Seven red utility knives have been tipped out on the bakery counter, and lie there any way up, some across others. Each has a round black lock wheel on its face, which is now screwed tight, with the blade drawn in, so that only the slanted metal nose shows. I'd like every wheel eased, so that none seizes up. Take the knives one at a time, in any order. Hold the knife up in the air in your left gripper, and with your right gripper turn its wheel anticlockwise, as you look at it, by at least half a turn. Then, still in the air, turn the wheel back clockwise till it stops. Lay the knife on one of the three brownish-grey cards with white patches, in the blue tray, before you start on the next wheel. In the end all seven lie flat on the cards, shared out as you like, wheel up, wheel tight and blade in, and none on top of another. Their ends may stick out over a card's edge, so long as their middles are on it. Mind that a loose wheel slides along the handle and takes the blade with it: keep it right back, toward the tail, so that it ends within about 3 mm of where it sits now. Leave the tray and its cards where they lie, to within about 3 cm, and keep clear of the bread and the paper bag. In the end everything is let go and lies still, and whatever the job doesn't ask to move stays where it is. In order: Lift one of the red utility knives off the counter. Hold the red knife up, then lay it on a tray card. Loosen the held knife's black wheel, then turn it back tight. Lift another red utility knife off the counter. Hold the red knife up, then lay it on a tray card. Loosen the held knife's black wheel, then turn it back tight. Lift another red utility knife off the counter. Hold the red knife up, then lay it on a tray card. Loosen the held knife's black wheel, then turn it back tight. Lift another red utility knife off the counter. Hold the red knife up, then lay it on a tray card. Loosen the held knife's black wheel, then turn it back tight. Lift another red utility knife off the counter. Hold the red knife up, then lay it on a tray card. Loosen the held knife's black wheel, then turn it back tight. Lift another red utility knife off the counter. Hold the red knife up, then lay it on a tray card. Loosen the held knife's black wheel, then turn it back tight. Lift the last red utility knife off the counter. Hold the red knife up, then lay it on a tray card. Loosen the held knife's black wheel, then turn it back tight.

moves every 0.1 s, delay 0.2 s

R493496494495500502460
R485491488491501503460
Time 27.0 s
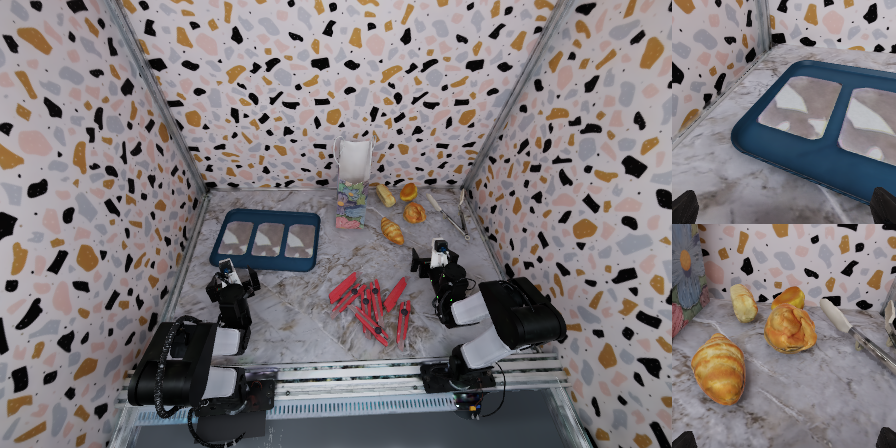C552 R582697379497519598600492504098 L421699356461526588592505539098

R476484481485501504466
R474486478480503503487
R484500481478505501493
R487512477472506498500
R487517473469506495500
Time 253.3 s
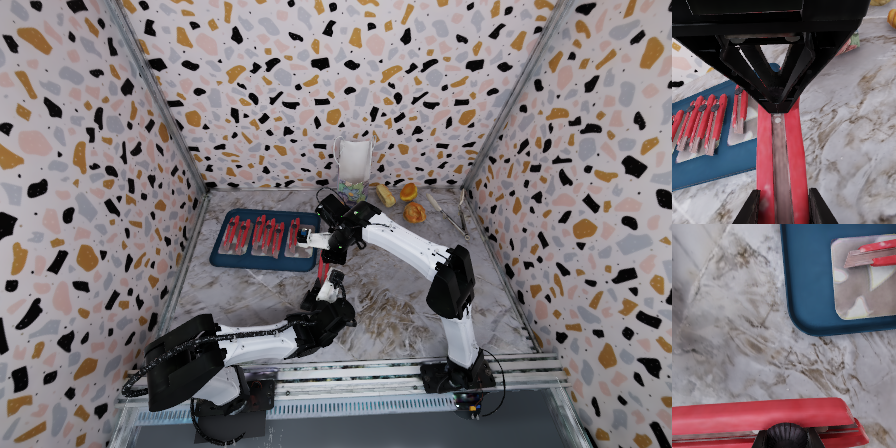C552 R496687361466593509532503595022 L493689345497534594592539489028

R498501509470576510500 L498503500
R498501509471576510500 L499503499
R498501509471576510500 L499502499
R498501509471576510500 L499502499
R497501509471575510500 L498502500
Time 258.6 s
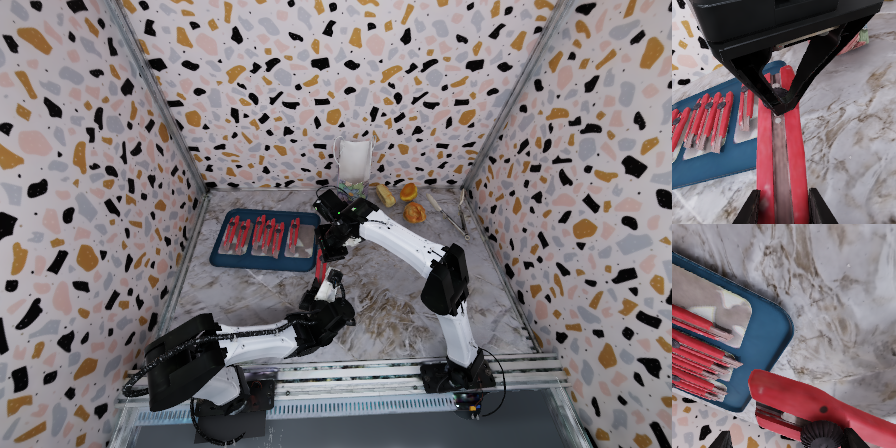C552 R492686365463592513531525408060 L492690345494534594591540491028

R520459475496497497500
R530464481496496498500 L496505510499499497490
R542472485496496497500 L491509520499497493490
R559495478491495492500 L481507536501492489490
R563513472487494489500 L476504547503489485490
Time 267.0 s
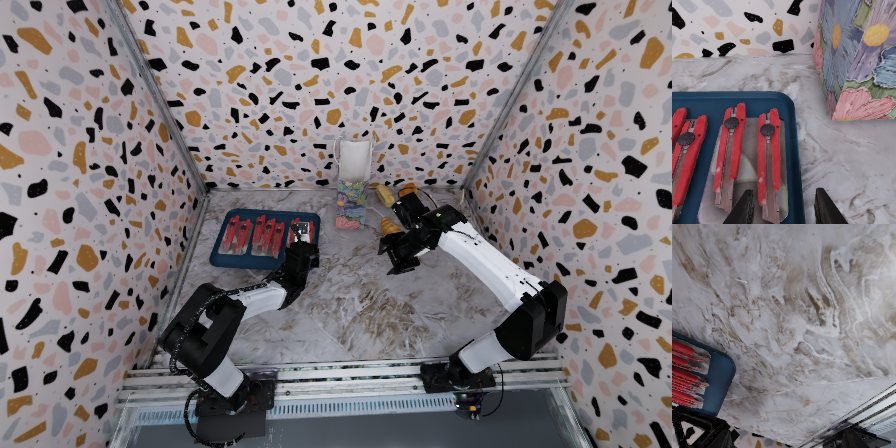C552 R538677350464593509533522408060 L481688378508537592600498492035

L492518478493497505500
L493517476493498505500
L494515479494498505500
L494515482494498505500
L494517483494498505500
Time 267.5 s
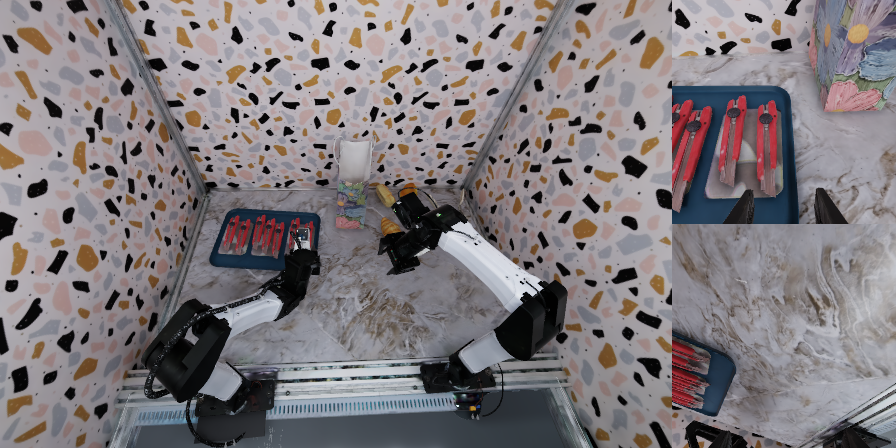C552 R538677350464593509533522408060 L481685371508538592600498493035

L493518483494498505500
L494518484494498505500
L494517485494498505500
L494518487494498505500
L493519489494498505500
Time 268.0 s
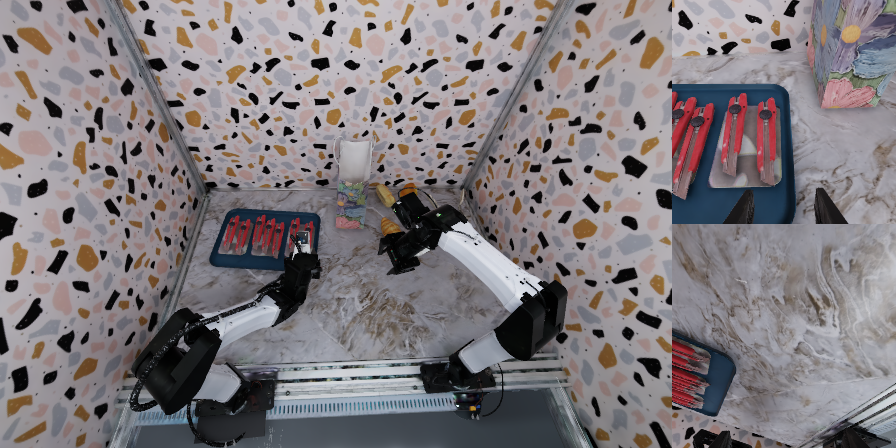C552 R538677350464593509533522408060 L482684368507538592600499493035

L493520491494498505500
L493520492494498505500
L494520492494498505500
L494519493495498505500
L495517494495499504500
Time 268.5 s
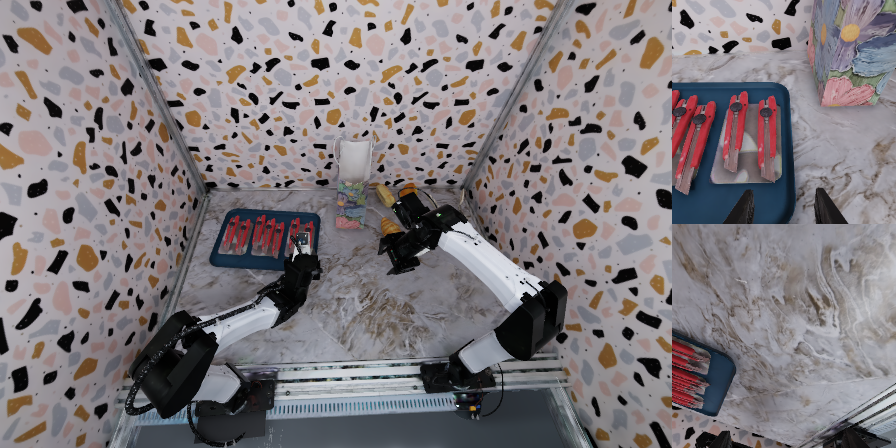C552 R538677350464593509533522408060 L481684367506539592600499493035

L496512496497499503500
L498507498
L499504500
L500503500
L501502501
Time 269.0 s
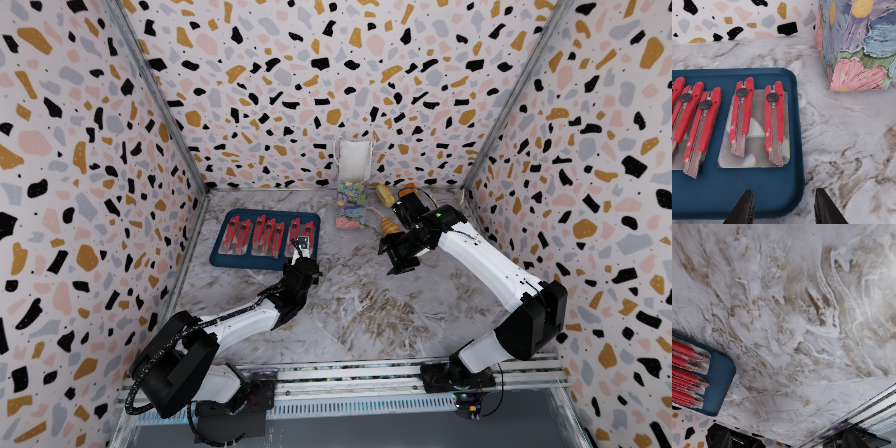C552 R538677350464593509533522408060 L480688365504542591600503495035

L501502501
hold
hold
hold
hold
hold
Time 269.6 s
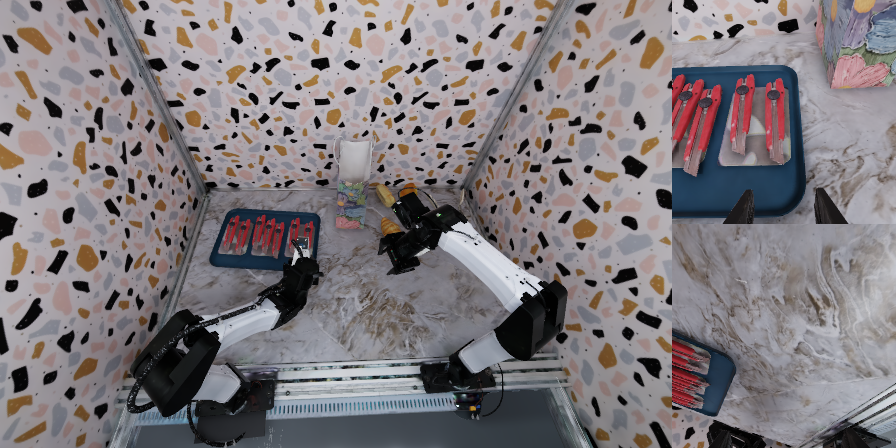C552 R538677350464593509533522408060 L480689365504543590600503495035

hold
hold
hold
hold
hold
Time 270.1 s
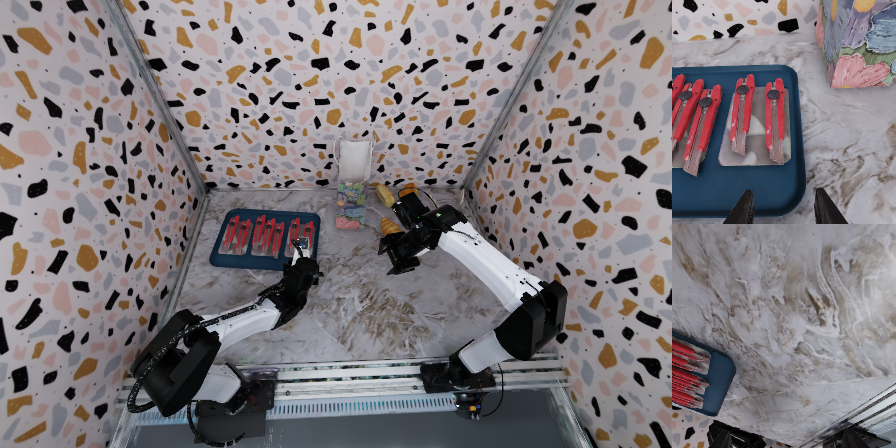C552 R538677350464593509533522408060 L480689365504543590600503495035

hold
hold
hold
hold
hold
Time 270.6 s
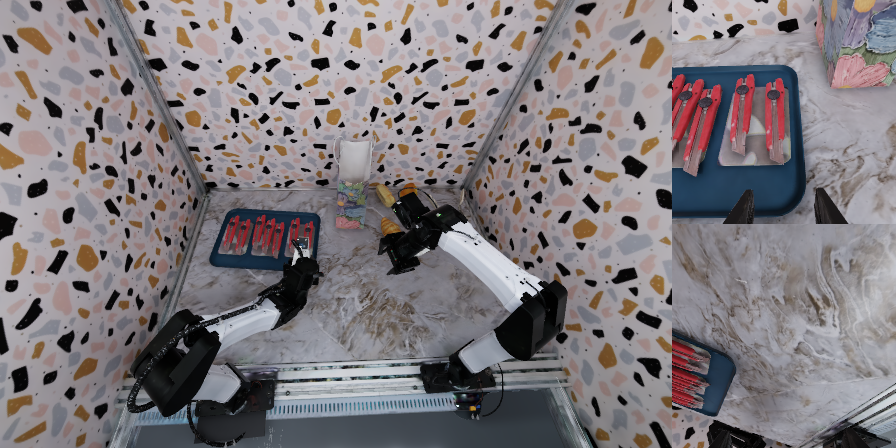C552 R538677350464593509533522408060 L480689365504543590600503495035

done
